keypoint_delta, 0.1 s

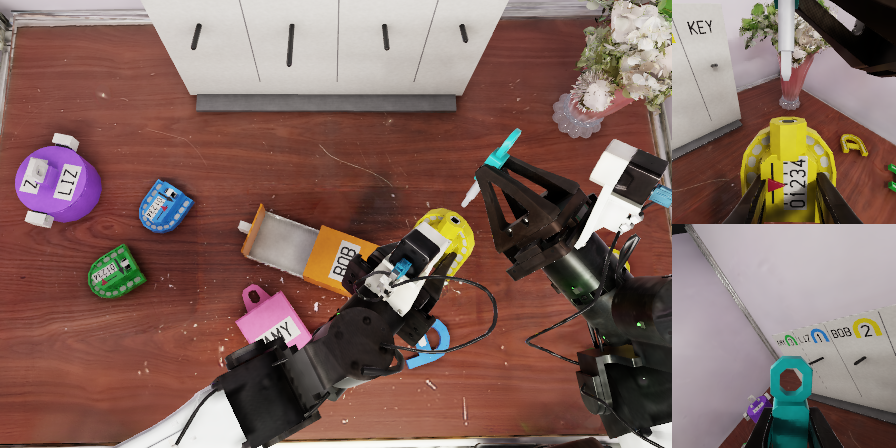R 158 490 175, -64 -13 76, 60 53 60, 21. L 111 595 117, 66 29 70, 74 -9 -66, 33. Camera 859, 1 97 24, 100 -1 0

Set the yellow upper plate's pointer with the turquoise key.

R500502501513513514487490488 L500500500475502522525496478
